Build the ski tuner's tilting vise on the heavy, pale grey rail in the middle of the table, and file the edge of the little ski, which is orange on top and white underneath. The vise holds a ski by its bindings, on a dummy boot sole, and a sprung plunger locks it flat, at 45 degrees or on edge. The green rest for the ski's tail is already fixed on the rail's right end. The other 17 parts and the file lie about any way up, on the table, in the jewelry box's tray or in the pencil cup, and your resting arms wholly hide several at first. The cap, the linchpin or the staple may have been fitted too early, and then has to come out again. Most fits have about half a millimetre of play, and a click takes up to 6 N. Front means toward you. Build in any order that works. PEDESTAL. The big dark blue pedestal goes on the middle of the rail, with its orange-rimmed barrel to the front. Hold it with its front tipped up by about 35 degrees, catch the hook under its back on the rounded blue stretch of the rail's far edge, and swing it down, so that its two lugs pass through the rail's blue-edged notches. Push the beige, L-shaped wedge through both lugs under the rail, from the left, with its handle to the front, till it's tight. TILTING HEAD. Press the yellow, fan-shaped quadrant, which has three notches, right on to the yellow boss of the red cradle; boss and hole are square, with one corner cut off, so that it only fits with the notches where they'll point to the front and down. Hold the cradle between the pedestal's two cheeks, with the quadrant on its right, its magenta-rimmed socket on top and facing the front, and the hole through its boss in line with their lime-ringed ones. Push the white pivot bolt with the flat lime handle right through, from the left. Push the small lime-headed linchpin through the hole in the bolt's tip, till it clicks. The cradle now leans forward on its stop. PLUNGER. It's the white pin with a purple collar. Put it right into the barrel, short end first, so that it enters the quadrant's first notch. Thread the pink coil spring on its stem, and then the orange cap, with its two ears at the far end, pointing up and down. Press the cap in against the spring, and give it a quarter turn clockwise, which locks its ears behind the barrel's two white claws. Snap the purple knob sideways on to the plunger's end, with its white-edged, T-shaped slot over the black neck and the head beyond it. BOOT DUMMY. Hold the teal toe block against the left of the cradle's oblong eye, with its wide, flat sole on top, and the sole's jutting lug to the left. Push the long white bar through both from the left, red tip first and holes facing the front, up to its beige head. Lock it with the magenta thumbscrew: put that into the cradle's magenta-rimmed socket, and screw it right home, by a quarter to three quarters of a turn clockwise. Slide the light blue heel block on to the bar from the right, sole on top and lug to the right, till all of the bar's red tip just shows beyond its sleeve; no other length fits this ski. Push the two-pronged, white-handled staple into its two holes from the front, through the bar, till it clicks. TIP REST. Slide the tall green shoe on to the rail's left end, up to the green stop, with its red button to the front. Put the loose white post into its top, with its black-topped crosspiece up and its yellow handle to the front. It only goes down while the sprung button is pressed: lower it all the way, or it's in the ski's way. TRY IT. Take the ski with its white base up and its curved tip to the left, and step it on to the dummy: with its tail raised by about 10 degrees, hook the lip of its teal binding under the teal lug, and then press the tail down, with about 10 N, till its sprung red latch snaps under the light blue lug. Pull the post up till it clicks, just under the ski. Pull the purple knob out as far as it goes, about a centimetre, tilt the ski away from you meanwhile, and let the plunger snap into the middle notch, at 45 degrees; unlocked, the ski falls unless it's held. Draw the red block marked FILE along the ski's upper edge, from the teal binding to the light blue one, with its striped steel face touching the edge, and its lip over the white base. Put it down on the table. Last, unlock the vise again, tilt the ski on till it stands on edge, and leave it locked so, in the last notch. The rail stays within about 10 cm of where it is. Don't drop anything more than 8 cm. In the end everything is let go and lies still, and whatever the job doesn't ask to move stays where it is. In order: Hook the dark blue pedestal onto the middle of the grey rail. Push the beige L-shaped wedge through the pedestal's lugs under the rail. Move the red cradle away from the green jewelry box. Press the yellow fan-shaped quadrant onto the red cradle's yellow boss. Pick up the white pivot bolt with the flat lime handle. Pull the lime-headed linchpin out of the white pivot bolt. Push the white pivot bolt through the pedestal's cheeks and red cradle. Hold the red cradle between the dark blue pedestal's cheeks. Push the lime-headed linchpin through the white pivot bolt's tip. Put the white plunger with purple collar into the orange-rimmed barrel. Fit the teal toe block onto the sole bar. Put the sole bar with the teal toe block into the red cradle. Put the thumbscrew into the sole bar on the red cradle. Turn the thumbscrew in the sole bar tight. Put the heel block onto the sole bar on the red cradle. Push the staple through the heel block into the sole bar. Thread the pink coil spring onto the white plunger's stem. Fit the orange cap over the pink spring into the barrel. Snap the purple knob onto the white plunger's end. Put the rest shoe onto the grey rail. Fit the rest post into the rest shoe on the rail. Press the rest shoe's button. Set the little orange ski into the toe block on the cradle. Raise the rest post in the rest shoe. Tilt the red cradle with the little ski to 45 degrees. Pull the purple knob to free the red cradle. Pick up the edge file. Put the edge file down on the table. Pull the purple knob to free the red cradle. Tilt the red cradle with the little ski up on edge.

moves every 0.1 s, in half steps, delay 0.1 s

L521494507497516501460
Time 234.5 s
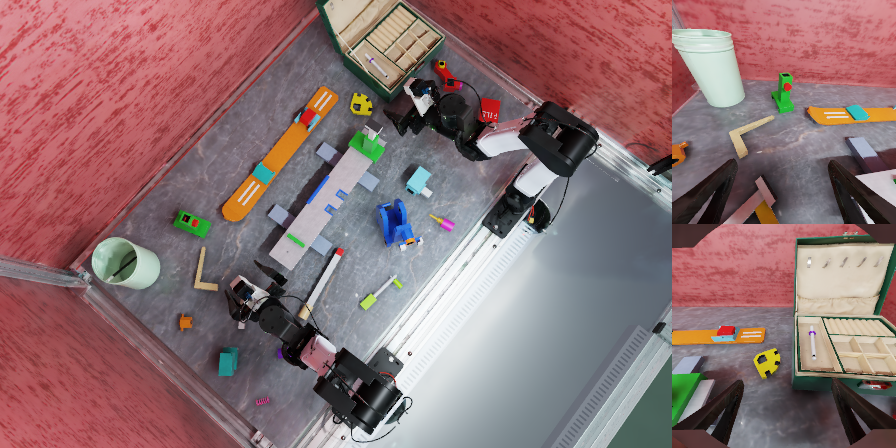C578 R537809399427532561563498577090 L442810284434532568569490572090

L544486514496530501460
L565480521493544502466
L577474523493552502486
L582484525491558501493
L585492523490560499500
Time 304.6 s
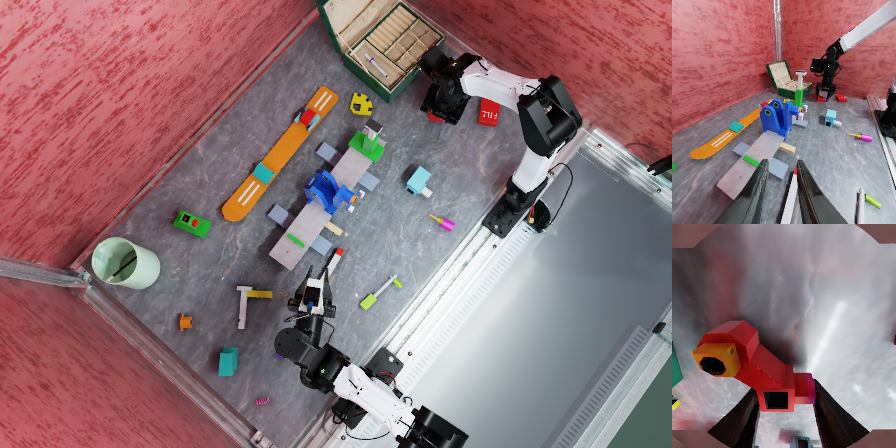C578 R567828393499600500590501456047 L489785286516514598599500484026

R499496504
R499496504
R499496504
R499496504
R499496504
R499496504
R499496504
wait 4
R500506500
R500512500
R502516501
R503522499
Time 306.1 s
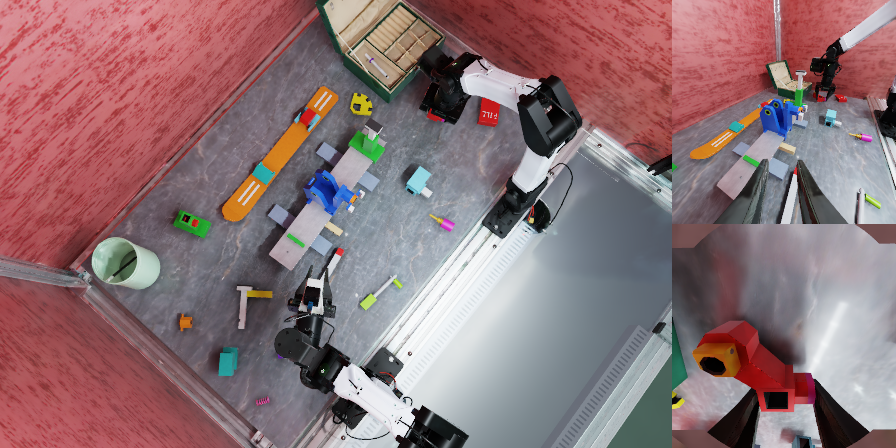C578 R566827394498600502590503456047 L489785286516514598599500484026

R503522497
R506522494
R509522490
R510522489495500496490
R511522487495500496490
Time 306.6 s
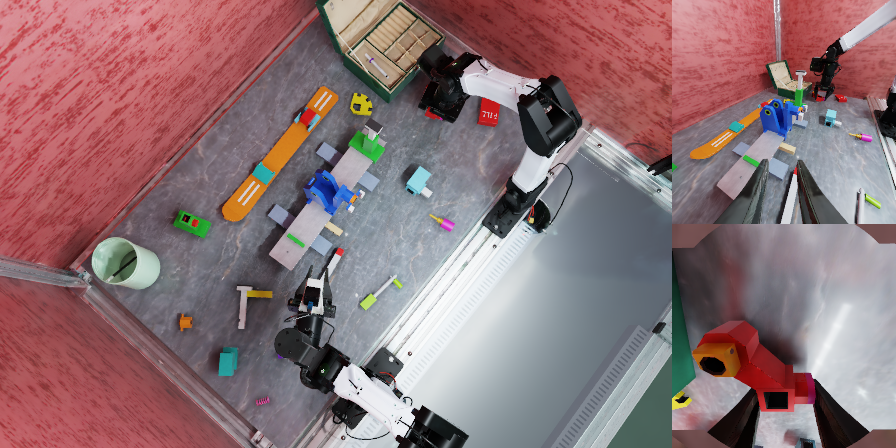C578 R565827395496600503590505456047 L489785286516514598599500484026

R511522487495500496490
R509518490495500496490
R504510495
hold
hold
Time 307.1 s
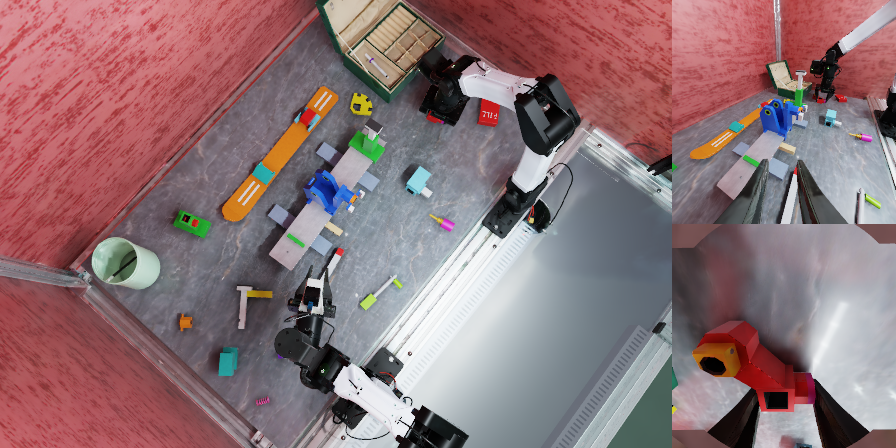C578 R566830394498600501590502456047 L489785286516514598599500484026

hold
hold
R500500500500500500518
R500498500500500500518
R500500500500500500516
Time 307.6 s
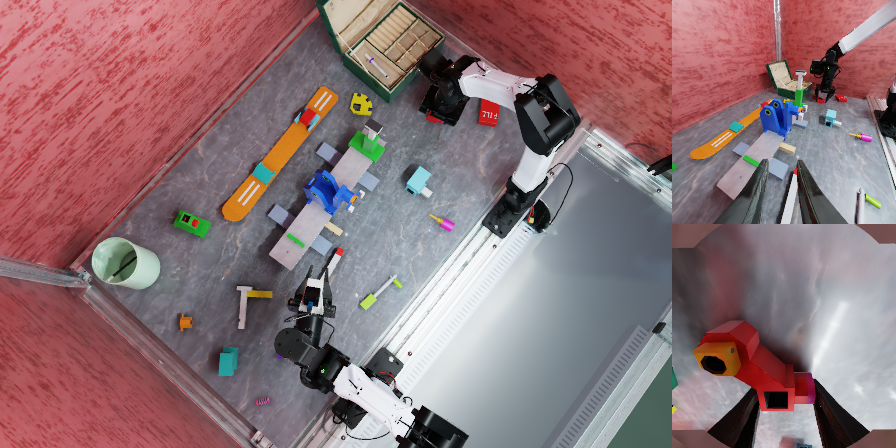C578 R566830394498600501590502456063 L489785286516514598599500484026

hold
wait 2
R500470500500500500508
R497440501500498500508
R486404504502492501500
R474376508508486502500
